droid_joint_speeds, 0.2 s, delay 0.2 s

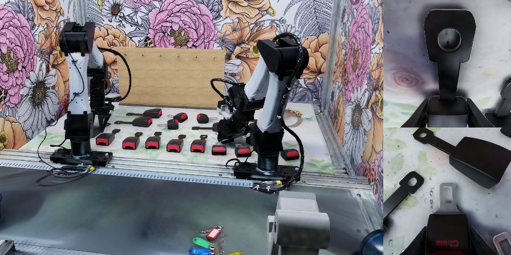R joints 29 73 17 5 -6 -6, 236 -160 18, 49 37 -79, 60 -80 0, 51. L joints 9 104 59 -57 -4 17, 245 355 17, -21 4 -98, -15 -99 0, 47. Camera -1079 -254 595, 91 16 -38, 17 -99 0

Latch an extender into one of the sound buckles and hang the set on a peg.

[0.01, -0.47, 0.17, -0.58, 0.01, 0.01, 0.89, 0.01, -0.27, 0.24, -0.48, 0.05, -0.14, 0.97]
